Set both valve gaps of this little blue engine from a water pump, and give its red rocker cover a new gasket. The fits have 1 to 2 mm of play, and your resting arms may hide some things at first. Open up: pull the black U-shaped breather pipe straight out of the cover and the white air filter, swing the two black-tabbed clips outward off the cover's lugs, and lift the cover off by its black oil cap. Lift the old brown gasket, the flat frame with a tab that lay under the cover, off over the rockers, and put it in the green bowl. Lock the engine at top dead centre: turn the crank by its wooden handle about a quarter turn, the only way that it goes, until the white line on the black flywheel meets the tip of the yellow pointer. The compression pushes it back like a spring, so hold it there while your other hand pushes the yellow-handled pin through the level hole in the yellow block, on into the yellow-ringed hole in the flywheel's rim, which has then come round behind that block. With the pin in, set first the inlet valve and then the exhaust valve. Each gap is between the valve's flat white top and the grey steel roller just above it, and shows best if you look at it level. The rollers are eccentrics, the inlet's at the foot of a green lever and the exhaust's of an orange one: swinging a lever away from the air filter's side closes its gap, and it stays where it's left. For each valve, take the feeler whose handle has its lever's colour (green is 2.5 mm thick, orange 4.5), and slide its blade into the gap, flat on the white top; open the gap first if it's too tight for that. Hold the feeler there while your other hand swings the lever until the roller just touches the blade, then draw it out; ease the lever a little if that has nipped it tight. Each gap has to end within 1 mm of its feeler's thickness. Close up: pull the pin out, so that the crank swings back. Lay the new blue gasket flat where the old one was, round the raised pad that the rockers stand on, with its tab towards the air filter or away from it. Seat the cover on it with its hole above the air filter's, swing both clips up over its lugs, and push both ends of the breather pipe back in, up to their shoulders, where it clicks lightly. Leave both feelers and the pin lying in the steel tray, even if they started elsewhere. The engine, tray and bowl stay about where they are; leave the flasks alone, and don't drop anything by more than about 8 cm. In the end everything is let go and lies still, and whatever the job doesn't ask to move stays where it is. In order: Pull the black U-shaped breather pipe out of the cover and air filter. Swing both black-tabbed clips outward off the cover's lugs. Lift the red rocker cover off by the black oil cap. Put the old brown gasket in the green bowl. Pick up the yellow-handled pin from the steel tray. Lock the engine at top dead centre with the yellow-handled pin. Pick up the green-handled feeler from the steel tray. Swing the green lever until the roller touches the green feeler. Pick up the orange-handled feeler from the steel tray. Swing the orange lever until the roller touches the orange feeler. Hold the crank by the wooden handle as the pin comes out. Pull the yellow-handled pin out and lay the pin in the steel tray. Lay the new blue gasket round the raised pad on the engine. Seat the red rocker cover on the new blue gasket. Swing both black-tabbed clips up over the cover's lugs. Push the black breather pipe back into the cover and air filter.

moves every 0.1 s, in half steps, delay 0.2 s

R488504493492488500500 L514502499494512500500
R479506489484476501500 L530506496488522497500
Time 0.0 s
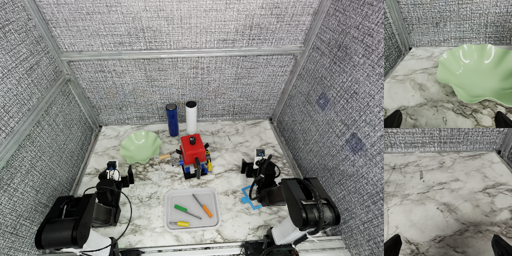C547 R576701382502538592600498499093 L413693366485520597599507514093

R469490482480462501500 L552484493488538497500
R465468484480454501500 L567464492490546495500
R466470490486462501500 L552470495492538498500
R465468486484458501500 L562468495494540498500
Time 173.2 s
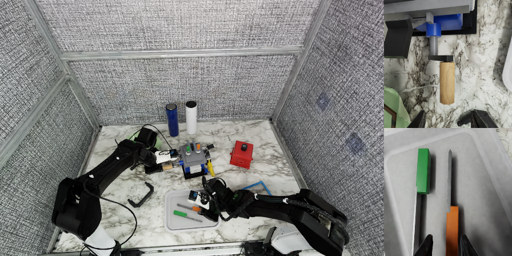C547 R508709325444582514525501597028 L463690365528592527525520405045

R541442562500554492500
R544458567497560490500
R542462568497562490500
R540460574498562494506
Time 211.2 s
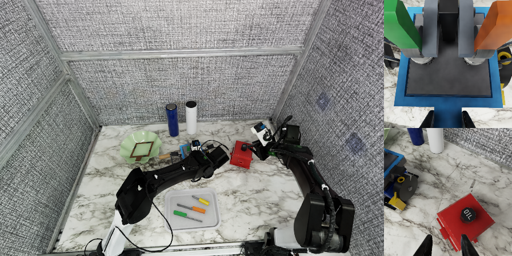C547 R567672384455562564582499558029 L504692370483578561596501526027

R527540548498562498517 L487490485498496504518
R526544545496562498511 L485482479496496504511
R524542545496558500514 L510462472498504498506
R524538543498556500508 L538442470501514490500
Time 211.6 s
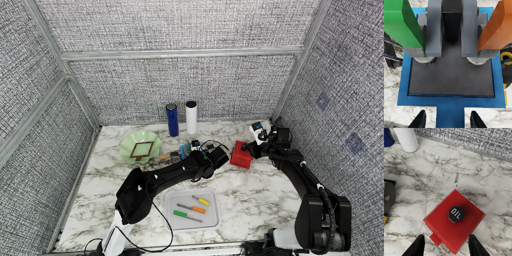C547 R568677389474565572593498536050 L503692369481578560596503528050

R522530535500546500500 L547432475505516484500
R510534529496536500500 L511426491509526482500
R501540524494526502500 L468424504511534485500
R495534520494518502500 L458428508511532485500
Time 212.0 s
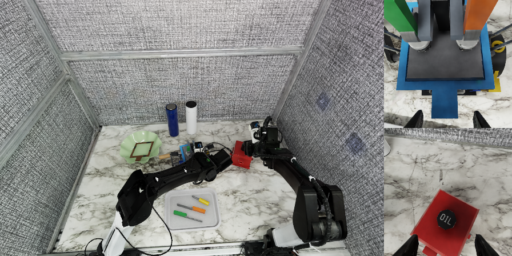C547 R569682393489568573599499516058 L507690365484578561598503521050

R499516518500512500500 L455426520513534483500
R503496516504510500500 L457438520515540485500
R503488516506506498500 L457456510511542489500
R499490516506504498500 L453452511513546489500
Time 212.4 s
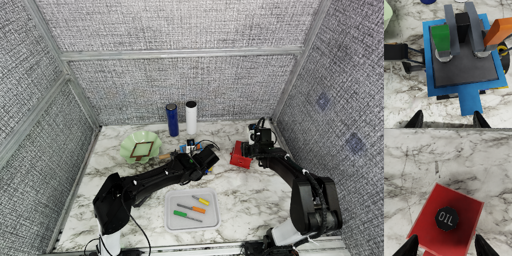C547 R569688393493572569600500510058 L495684365494576565600502508050

R499494514506504498500 L455444514515550485500
R499498512 L461448510515548487500
R500498508 L461444510517550485500
R500498504 L464444508519554485500
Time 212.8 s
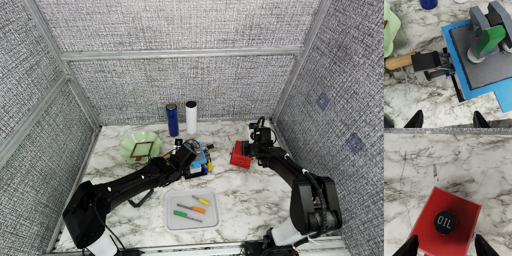C547 R569687395495571571600499508058 L480683365504575566600502492050

L468450506517550485500
L464446506519550485500
L466442506521552485500
L464446504521550487500
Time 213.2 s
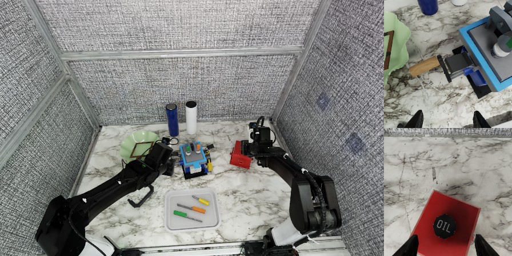C547 R569687395496570572600499507058 L469681366517573566597500475050

L460444502521552487500
L460442500521554485500
L464446496519552485500
L462444494521552483500
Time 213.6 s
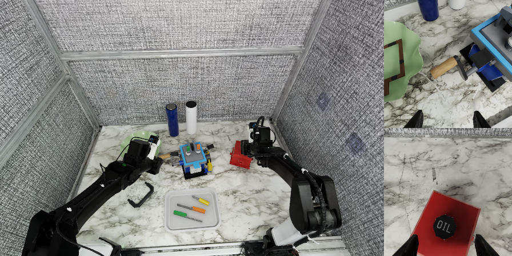C547 R569687395496570572600499507058 L456678368528571565592498462050

L466446490521552483500
L468446490521550483500
L484444491521546483500
L496446500521536487500
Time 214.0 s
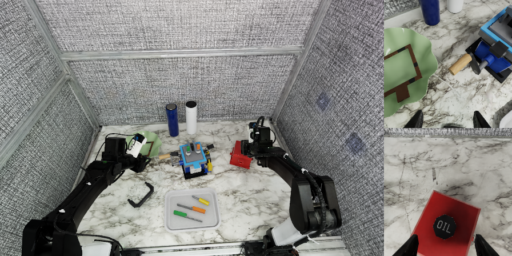C547 R569687395496570572600499507058 L443677368540567562587495450050

L500450506519526491500
L497454510516518493500
L497454512516512493500
L497454512516510493500
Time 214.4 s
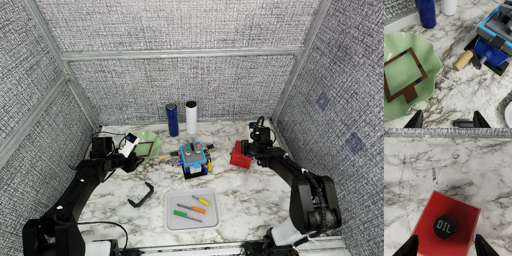C547 R569687395496570572600499507058 L439675369546565560582495443050

L499456512516510495500
L497456514516508495500
L497456514516508495500
L495454514516508495500
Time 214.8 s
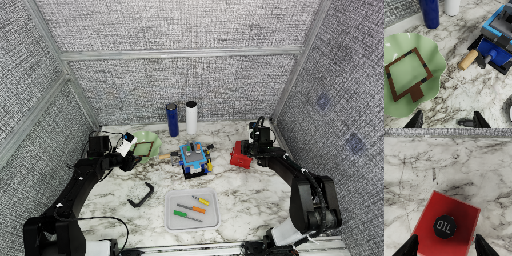C547 R569687395496570572600499507058 L436675370545565561582496443050

L501454512516508493500
L507454510514510493500
L514456507514510493500
L514456507514510493500
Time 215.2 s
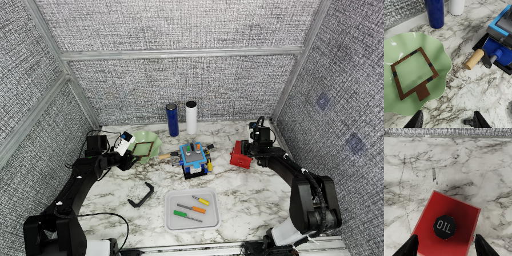C547 R569687395496570572600499507058 L434675371544565562583497444050

L514456507514510493500
L514456507514510493500
L512460505512508493500
L510470503510506495500
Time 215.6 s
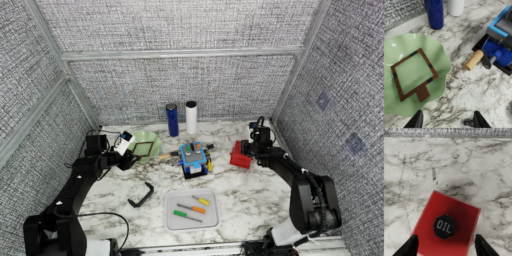C547 R569687395496570572600499507058 L435673371545564562582497443050

L506480500508504496500
L504484500506502498500
L500488500
L500494500
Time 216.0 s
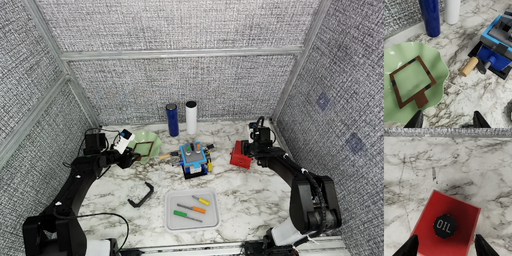C547 R569687395496570572600499507058 L436671371549560563580497441050

L498498502
hold
hold
hold
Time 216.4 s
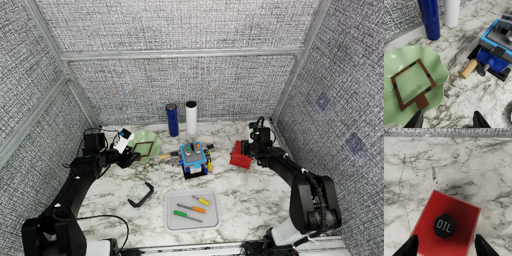C547 R569687395496570572600499507058 L436670372549559564580498440050

R493516512506494502500
R485530523510488503500
R487528523510490503500
R489528525508492500500
R493522524508494500500
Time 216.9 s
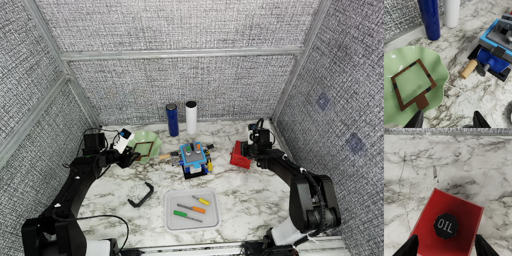C547 R568692396494570571600500509058 L436670372549559564580498440050

R493520524508496500500
R495524520504496500500
R495520520
R495516520
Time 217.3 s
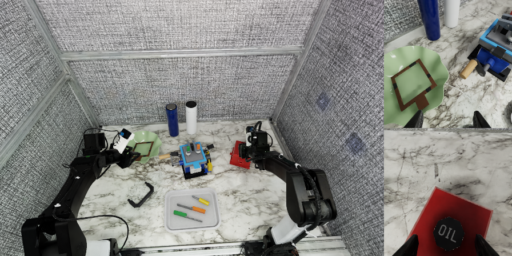C547 R567696397493569572599500510058 L436670372549559564580498440050

R495510516
R495510512
R495510510502496500500
R495510510
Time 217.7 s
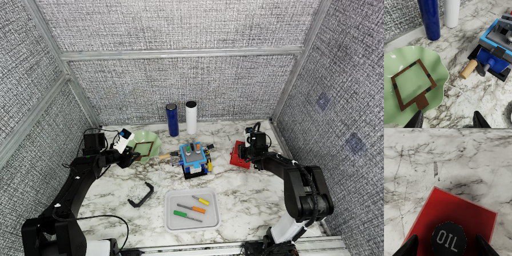C547 R567698398493569572599500510058 L436670372549559564580498440050

R495508510
R497502510
R497500510
R497500510
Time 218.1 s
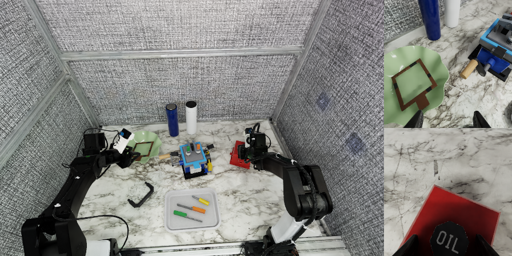C547 R567699398492569572599500511058 L436670372549559564580498441050

R497500510
R498498508
R503494510504502498460
R509490511504508498460
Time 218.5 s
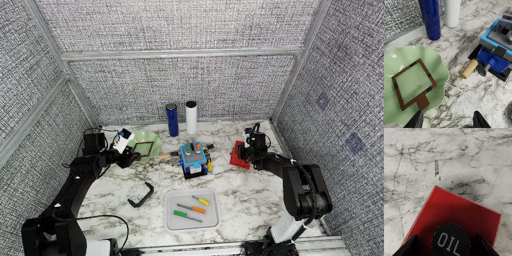C547 R567699399492569572599500512058 L436670372549559564580498441050

R509490511502508498460
R508490508502506500468
R508490508502506500468
R508490508502506500468
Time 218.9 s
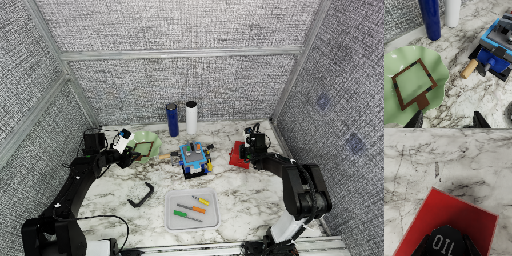C547 R567699399492568572599500512032 L436670372549559564580498441050

R508490508502506500490
R508490508502506500490
R508490508502506500490
R506490506
R504492504
R502492504
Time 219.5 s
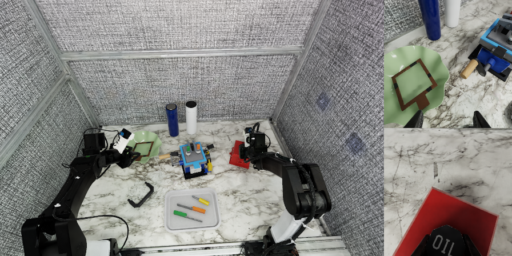C547 R567699400493569572599500510032 L436670372549559564580498441050

R502492504
R500492504
R500492504
R498492504
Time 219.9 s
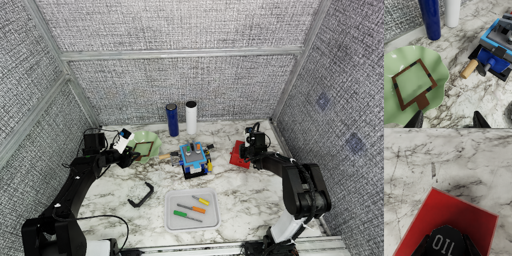C547 R568699400494569572600499509032 L436670372549559564580498441050

R498492504
R498492504
R498494502
R498494502
R498494502
R498494502
R498494502
R498496502
R500496502
R500496502
R500496502
R499470488496498498490
R497446476488498497490
R478408459488490499490
R459384446490482499490
R442382431490476499490
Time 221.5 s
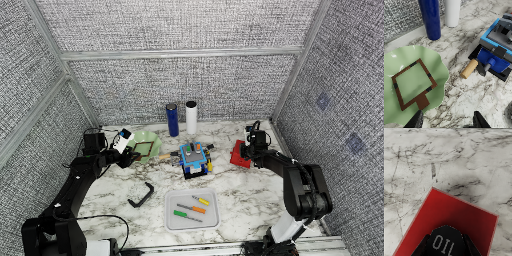C547 R568692399494570571600499509032 L436670372549559564580498441050

R432396422484470499490
R435410416480470499490
R439414414478470499490
R439416416478472499490
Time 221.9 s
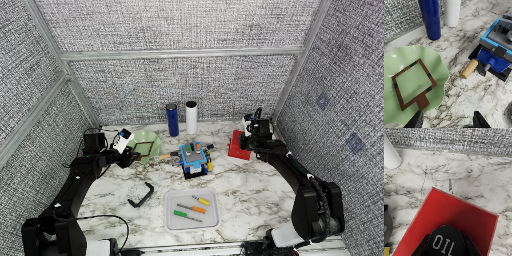C547 R558669394485568572598500521032 L436670372549559564580498441050

R438414418480472497490
R430416434484476497490
R425420446486480495490
R420448465488482495490
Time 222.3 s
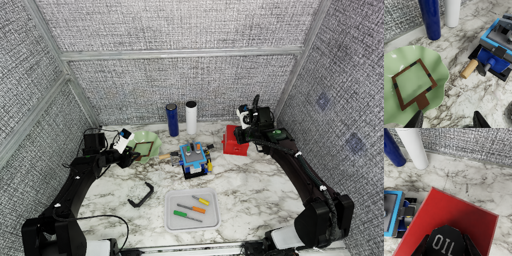C547 R547649386475569569594501533032 L436670372549559564580498441050

R423484486484486495490
R428516498482488495490
R456530500480494493490
R450526501484492495490
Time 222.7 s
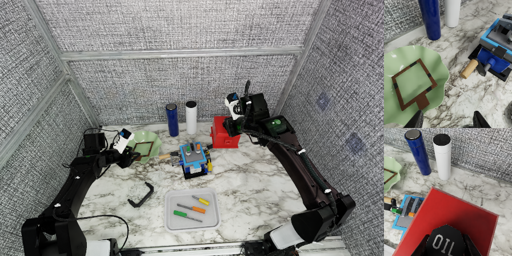C547 R532637384466567566589501545032 L436670372549559564580498441050

R442520501486488497490
R422516506488484501490
R438522503488486501490
R436528504486486499490
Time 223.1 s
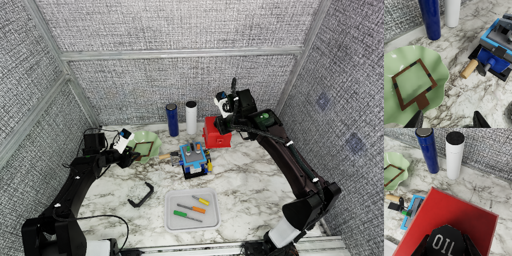C547 R523637386463569563587501550032 L436670372549559564580498441050

R430526506486484495490
R413522513488482495490
R434526504488484495490
R446528507492488498490
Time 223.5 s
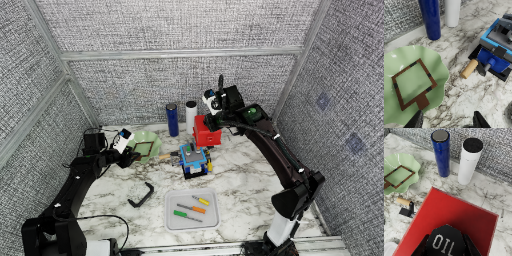C547 R511636389458569559583502556032 L436670372549559564580498441050

R457522512496492500490
R453510519502492502490
R457508516502492502490
R473522509500494500490
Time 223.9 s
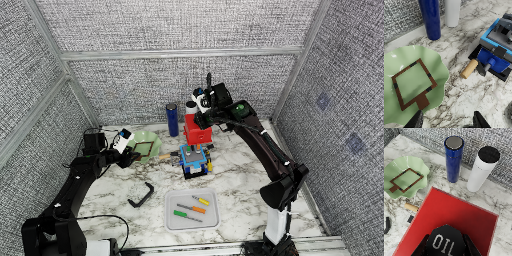C547 R504638392455569557580503560032 L436670372549559564580498441050

R488534501
R494540496
R499538490496496498490
R499510488
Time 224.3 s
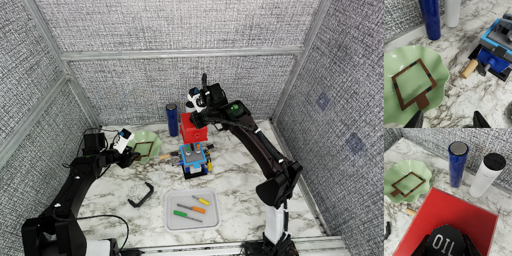C547 R501642394455570556579503561032 L436670372549559564580498441050

R499490488504496502490
R499488486502496502490
R501500484
R501510484496496500490
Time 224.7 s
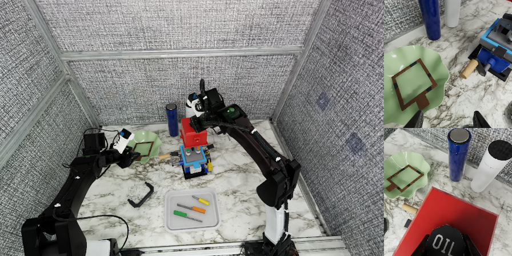C547 R501645394455571555579503561032 L436670372549559564580498441050

R501510484
R501504484
R501502484
R501502486
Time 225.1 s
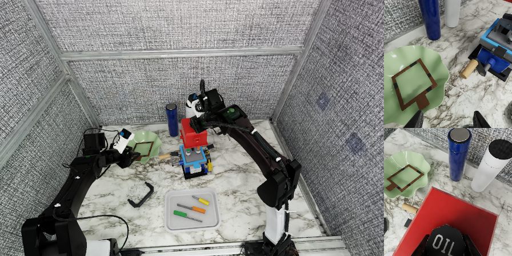C547 R501647393455571554579503561032 L436670372549559564580498441050

R501498486
R501498486
R501498488
R501496490
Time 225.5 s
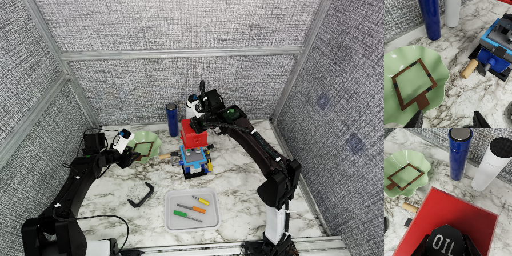C547 R501647393455572554579504561032 L436670372549559564580498441050

R498498494
hold
R498504500
R500504500
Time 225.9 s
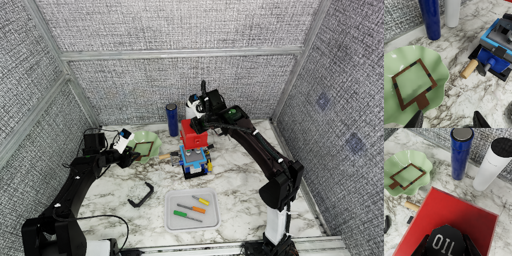C547 R501646392454571553579504562032 L436670372549559564580498441050

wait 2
R496508502504500504490
R492514502506500508490
R492526498506500508490
R490524497508500508490
R492526504510502509490
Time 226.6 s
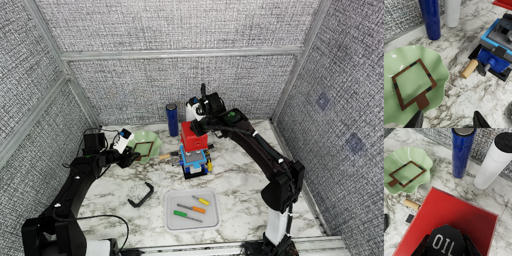C547 R501651390454572552578504562032 L436670372549559564580498441050

R494532508510502509490
R495538510508502508490
R495544510506502506490
R497538510504502506490
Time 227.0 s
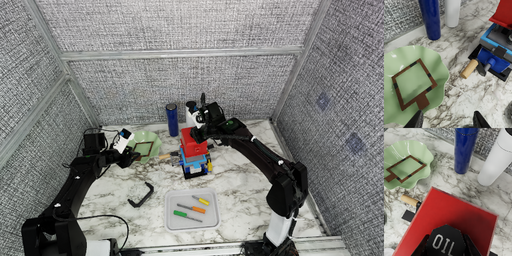C547 R501660389453571553577504563032 L436670372549559564580498441050

R498528508504504506490
R498516508504504506490
R500510506504504506490
R500506506504504504490
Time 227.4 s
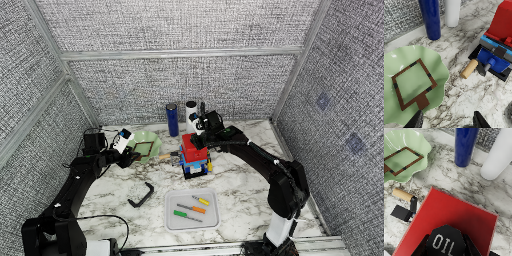C547 R501669389453571552577504563032 L436670372549559564580498441050

R500510504
R502510502
R502508502
R504508500
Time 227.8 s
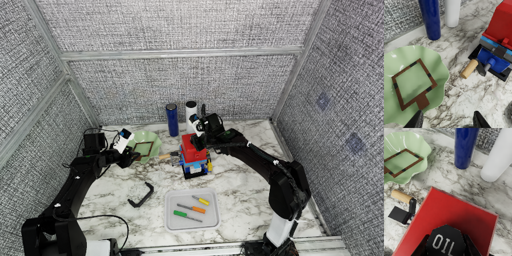C547 R501669389452569554577504563032 L436670372549559564580498441050

R502508500496502500490
R506508504498506498490
R510508507500508496490
R508508502500508496490
R504508498500506496490
R502506494500506496490
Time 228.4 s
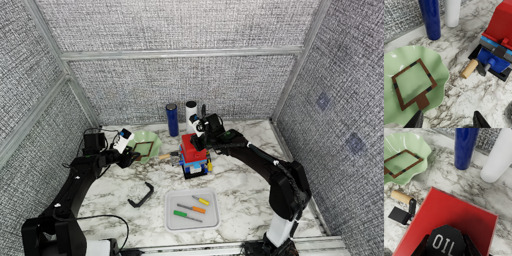C547 R501669389452569554577504563032 L436670372549559564580498441050

R500506492
R502504494
R504504496
R506502500500502498490
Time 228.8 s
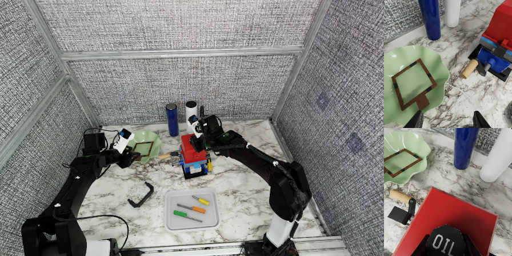C547 R500670388454569556578502563032 L436670372549559564580498441050

R506502500502502496490
R506504498504502494490
R506506498506502494490
R504506496506502494490
R504506498506502494490
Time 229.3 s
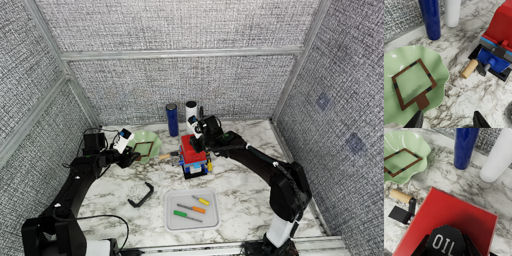C547 R500670388454569556578500563032 L436670372549559564580498441050

R500506496502500498490
R496508492498498500490
R496510494
R498510496
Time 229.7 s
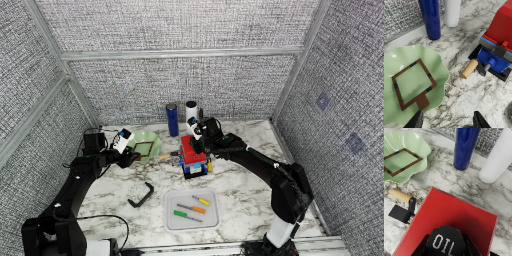C547 R500670387454568558578499563032 L436670372549559564580498441050

R498510496
R498510496
R498510496
R498510496
R498508496
R498508496
R500508496
R500508498
R502508498
R502508498
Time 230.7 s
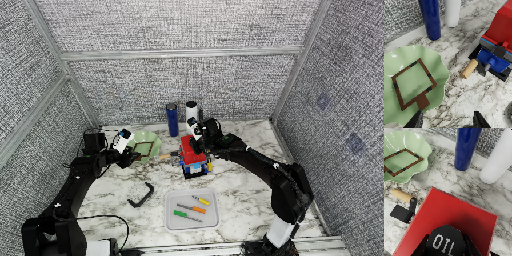C547 R500670387454567558577499563032 L436670372549559564580498441050

R502508498
R502508498
R502508498
R502508498
R502508498
R502508498
R502508498
R500506498
R500508498
R502506498
R502506498
R500506498
R500506498
R500504498 L514504497489498489500
R500502500 L526510495475494481500
R500500500500500500514 L538514498465492472500
R500498500 L546514501462492468500
R500498500500500500516 L552514499460494466500
R502496502502502500505 L552512499460494464500
